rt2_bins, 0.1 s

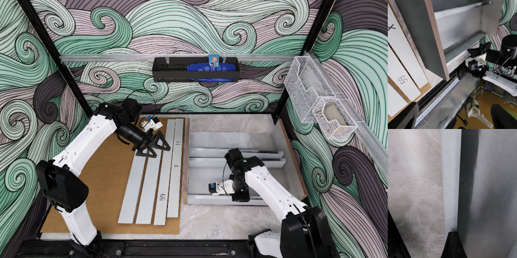R 193 -238 95, 3 0 -100, 100 -1 3, 0. L 294 59 265, -18 -72 -66, -18 -64 75, 91. Camera -127 -75 895, 65 1 -76, 0 -100 -1

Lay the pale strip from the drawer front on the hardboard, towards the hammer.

0 128 128 128 128 128 128 157 128 128 128 128 128 128 4
